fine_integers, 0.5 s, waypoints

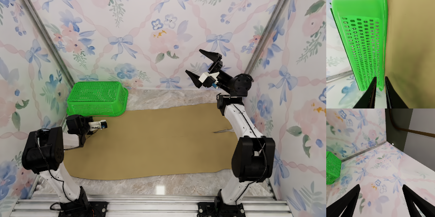R 437 -167 476, 40 84 36, 18 -46 87, 92. L 459 381 53, 88 2 -47, -47 -2 -88, 20. Camera -119 -43 876, 63 0 -78, 0 -100 1
43676,-16722,47608,6788,16032,25361,9210,45890,38058,5257,-15827,15376,-9258,2032

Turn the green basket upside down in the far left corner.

43674,-16717,47605,6786,16033,25361,9300,41423,37976,9439,-15764,15344,-9267,9271
